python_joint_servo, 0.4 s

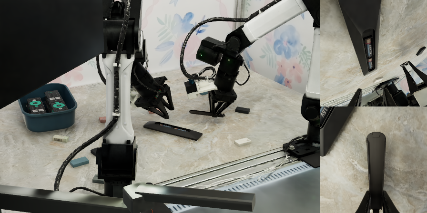R joints 35 90 53 -39 0 -36, 251 -127 44, 19 14 -97, 93 -34 13, 17. L joints -31 100 66 -42 34 -62, 253 38 79, -13 -59 -80, 48 -74 47, 26. Camera -829 658 639, 80 -44 -40, -48 -88 1
right.servo_j([0.617, 1.568, 0.918, -0.680, -0.006, -0.623])
right.gripper.move(0.017)
left.servo_j([-0.537, 1.752, 1.151, -0.724, 0.600, -1.080])
left.gripper.move(0.026)

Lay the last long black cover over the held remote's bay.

right.servo_j([0.604, 1.400, 0.765, -0.337, -0.086, -0.903])
right.gripper.move(0.010)
left.servo_j([-0.417, 1.652, 0.976, -0.431, 0.847, -0.934])
left.gripper.move(0.049)
